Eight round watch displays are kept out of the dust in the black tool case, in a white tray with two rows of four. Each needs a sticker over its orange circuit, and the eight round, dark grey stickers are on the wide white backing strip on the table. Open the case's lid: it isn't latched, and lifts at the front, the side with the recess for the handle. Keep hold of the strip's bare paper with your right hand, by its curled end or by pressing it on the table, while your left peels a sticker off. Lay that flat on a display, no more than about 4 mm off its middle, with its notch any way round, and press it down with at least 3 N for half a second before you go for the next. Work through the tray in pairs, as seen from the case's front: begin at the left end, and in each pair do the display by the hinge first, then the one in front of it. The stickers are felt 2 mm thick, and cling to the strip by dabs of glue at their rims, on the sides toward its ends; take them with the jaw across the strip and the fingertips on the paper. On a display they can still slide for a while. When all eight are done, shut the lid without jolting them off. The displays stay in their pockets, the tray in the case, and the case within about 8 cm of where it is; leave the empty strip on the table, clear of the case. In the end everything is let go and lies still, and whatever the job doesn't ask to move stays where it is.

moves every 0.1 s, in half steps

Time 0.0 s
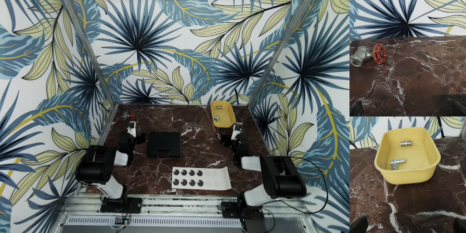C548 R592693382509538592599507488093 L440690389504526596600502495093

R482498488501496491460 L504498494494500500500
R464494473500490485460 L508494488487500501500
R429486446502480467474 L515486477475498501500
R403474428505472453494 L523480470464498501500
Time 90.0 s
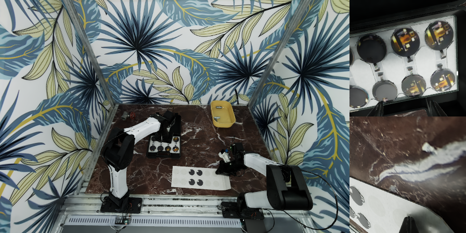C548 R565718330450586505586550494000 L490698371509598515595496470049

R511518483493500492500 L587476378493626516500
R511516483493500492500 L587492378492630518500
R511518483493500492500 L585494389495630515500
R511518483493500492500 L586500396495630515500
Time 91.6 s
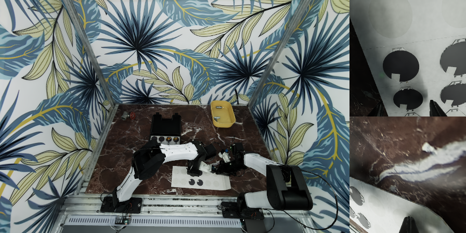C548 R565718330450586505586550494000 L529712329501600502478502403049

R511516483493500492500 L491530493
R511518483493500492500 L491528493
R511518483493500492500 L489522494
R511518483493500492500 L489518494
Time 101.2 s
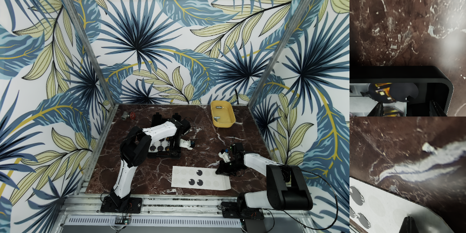C548 R565718330450586505586550494000 L503709360502600500496500400049

R511518483493500492500 L507518508
R511518483493500492500 L507516508
R511518483493500492500 L506514509
R511518483493500492500 L504514505
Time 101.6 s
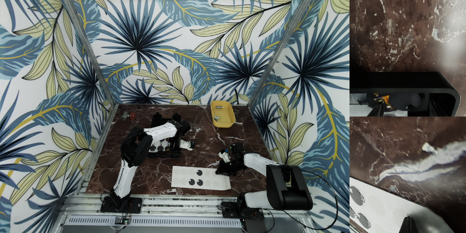C548 R565718330450586505586550494000 L504711360502600500496501400049

R511516483493500492500 L504512505
R511518483493500492500 L504512505
R511518483493500492500 L504512505
R511518483493500492500 L502508506
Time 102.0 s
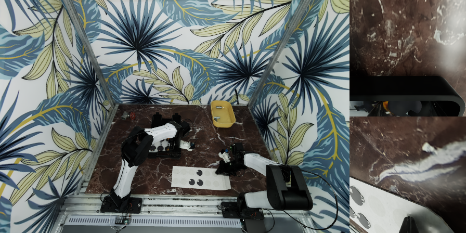C548 R565718330450586505586550494000 L504713361502600501496501400049

R511516483493500492500 L502506506
R511518483493500492500 L502504506
R511518483493500492500 L502504506
R511518483493500492500 L502504506
R511518483493500492500 L502504506
R511516483493500492500 L503504503
R511516483493500492500 L504504500
R511518483493500492500
R511518483493500492500
R511518483493500492500
R511518483493500492500
R511518483493500492500
R511516483493500492500
R511518483493500492500
R511518483493500492500
R511518483493500492500
R511518483493500492500
R511518483493500492500 L502502499499500498495
R511516483493500492500 L502504499499500498495
R511518483493500492500 L502504499500500500492
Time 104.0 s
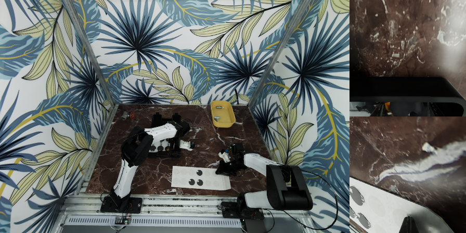C548 R565718330450586505586550494000 L504713361503600501496501400045

R511518483493500492500 L502502495498502501492
R511516483493500492500 L500498494498502501492
R511516483493500492500 L499492492496502501492
R511518483493500492500 L501470491496494501492
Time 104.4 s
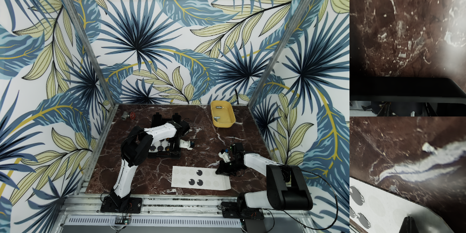C548 R565718330450586505586550494000 L504713362504600503497503400033

R511518483493500492500 L501448491496488501492
R511518483493500492500 L496428500496466501492
R511518483493500492500 L491412514499448503495
R511518483493500492500 L482424531503426501495
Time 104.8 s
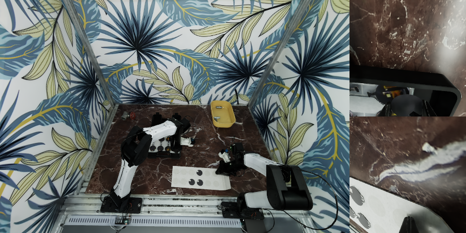C548 R565718330450586505586550494000 L505707363505600501513500401032

R511518483493500492500 L471444541501414504506
R511518483493500492500 L459462548500404504500
R511518483493500492500 L459470555502400506500
R511516483493500492500 L462476556502400506500
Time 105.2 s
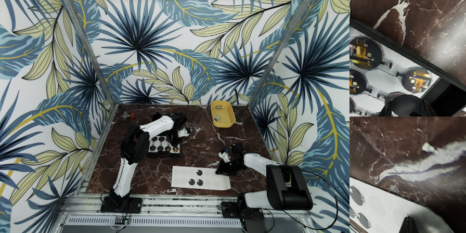C548 R565718330450586505586550494000 L501704371504600502555499416032

R511516483493500492500 L464478555502400506500
R511518483493500492500 L462476558502398506500
R511518483493500492500 L461474558503398507500
R511516483493500492500 L461474558503398507500
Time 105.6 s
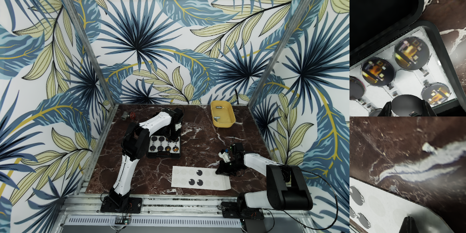C548 R565718330450586505586550494000 L497704380503600502588498452032

R511518483493500492500 L460476557503398507500
R511518483493500492500 L463492542503416507500
R511518483493500492500 L467506530502436510500
R511516483493500492500 L477502518504460509500
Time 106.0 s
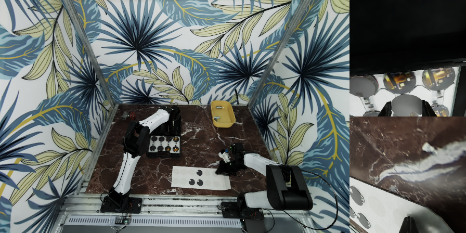C548 R565718330450586505586550494000 L493706385502600500599498489032

R511518483493500492500 L484492513506478509500
R511516483493500492500 L486482514507488508500
R511518483493500492500 L486478514507494508500
R511518483493500492500 L486478514507496508500
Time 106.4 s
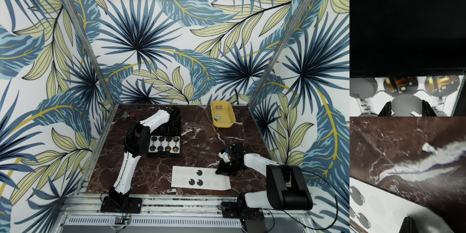C548 R565718330450586505586550494000 L493708385502600500600498495032

R511518483493500492500 L486478514507498508500
R511518483493500492500 L487480511507498506500
R511518483493500492500 L488484507504498505500
R511518483493500492500 L490490502
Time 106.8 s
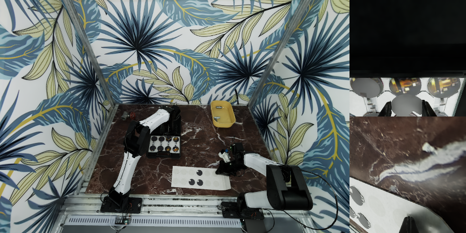C548 R565718330450586505586550494000 L492706387499600502600501496032

R511518483493500492500 L494490500
R511518483493500492500 L498492501
R511518483493500492500 L502492499
R511518483493500492500 L503492501
R511516483493500492500 L503492501
R511518483493500492500 L503492501
R511518483493500492500 L503492501
R511518483493500492500 L503492501
R511516483493500492500 L503492501
R511518483493500492500 L503492501
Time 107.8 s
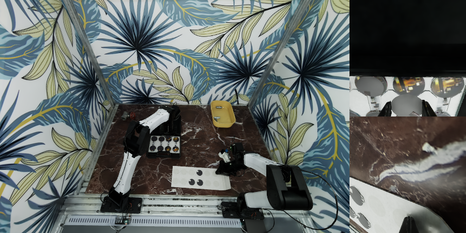C548 R565718330450586505586550494000 L491706387498600502600502496032

R511518483493500492500 L503494501
R511518483493500492500 L503496501
R511516483493500492500
R511518483493500492500
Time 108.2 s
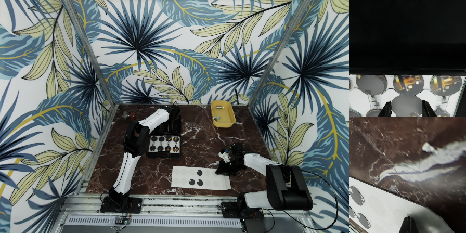C548 R565718330450586505586550494000 L491705387498600503600502496032

R511518483493500492500
R511518483493500492500 L503512501
R511516483493500492500 L503522503
R511518483493500492500 L501530504
R511518483493500492500 L501536502
R511516483493500492500 L499536498
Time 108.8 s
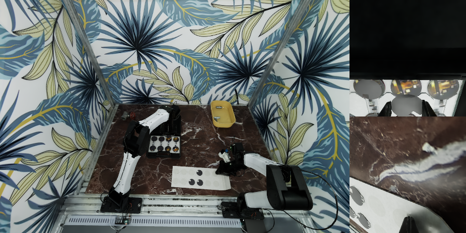C548 R565718330450586505586550494000 L492705388499600505600501496032

R511518483493500492500 L497538497
R511518483493500492500 L496540495
R511518483493500492500 L495546493495502504500
R511518483493500492500 L494544491495502504500
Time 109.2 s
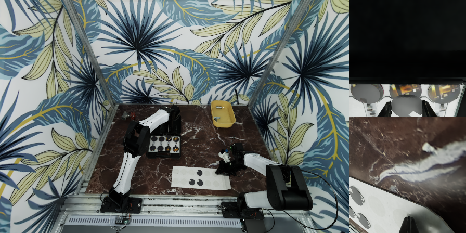C548 R565718330450586505586550494000 L492707388500600505600500496032

R511518483493500492500 L495540493495502504500
R511516483493500492500 L495540493495502504500
R511518483493500492500 L495538493495502504500
R511518483493500492500 L494538491493502505500
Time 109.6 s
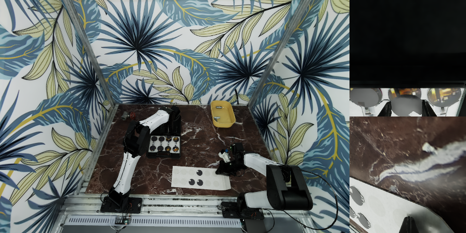C548 R565718330450586505586550494000 L492708389500600506600500496032

R511518483493500492500 L494536491493502505500
R511518483493500492500 L494534491493502505500
R511516483493500492500 L494534491493502505500
R511518483493500492500 L494534491493502505500
R511518483493500492500 L494534491493500505500
R511518483493500492500 L494532491493500505500
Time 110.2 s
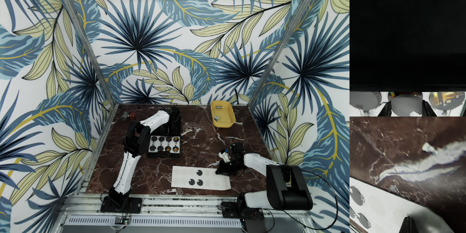C548 R565718330450586505586550494000 L492710388499600504600501496032

R511516483493500492500 L495522493
R511516483493500492500 L497510497
R511518483493500492500
R511518483493500492500
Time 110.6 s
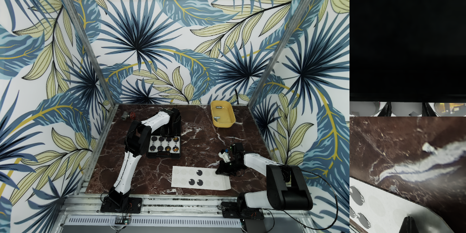C548 R565718330450586505586550494000 L491713388498600503600502496032

R511518483493500492500
R511516483493500492500
R511518483493500492500 L498498501502500499518
R511518483493500492500 L498498501500500500518
R511518483493500492500 L500496500502500499511
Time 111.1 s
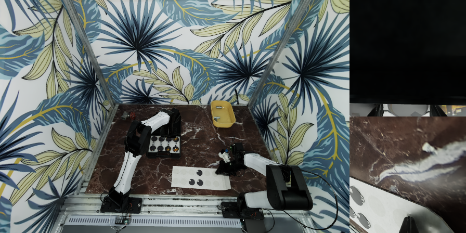C548 R565718330450586505586550494000 L491713387498600503600502496049

R511516483493500492500 L503494501
R511518483493500492500 L503494501
R511518483493500492500 L503494501
R511518483493500492500 L503482501
R511516483493500492500 L503472501
R511518483493500492500 L501466502501500504500
R511518483493500492500 L501460502501500508500
R511518483493500492500 L487464505502500510500
